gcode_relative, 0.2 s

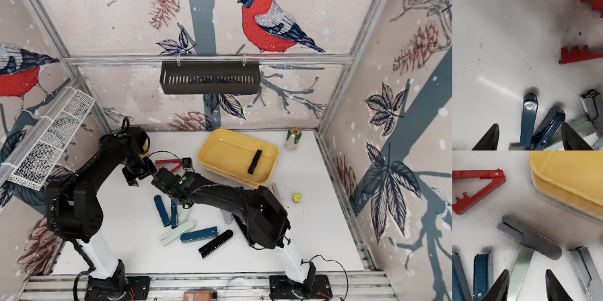R 321 78 118, 62 -1 -79, 1 -100 2, 35. L 356 264 121, 8 -1 -100, 56 -83 6, 60. Camera -128 -54 869, 65 -1 -76, -1 -100 0

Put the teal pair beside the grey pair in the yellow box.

T1 G91 G1 X-15.2 Y23.6 Z-6.4 A0.1 B0.4 C2.2 S34.6
T2 G91 G1 X3.3 Y15.8 Z12.5 A-0.3 B-1.5 C3.4 S60.2
